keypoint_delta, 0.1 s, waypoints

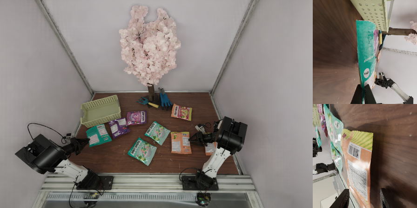R 228 838 369, -84 54 7, 53 84 -6, 46. L -463 780 353, 62 40 67, 26 -91 31, 5. Camera 871, -1 76 65, 100 2 0

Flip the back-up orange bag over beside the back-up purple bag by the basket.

R483509507496494495499502495 L501501500498504499500495502
